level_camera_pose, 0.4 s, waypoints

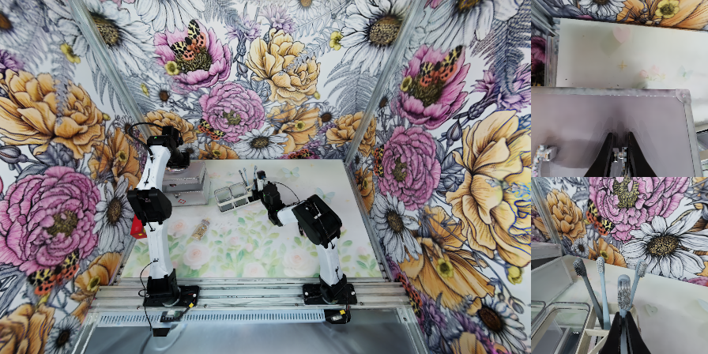R -44 753 613, -43 14 89, 90 3 43, 7. L -397 711 674, -3 92 38, 100 0 9, 17. Camera 902, 0 76 65, 100 0 0
R489688403457514589590503543007 L401678418497592538600500509017

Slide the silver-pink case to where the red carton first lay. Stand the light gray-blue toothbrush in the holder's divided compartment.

R489688403457514589590503543000 L401678417497593536600499510000
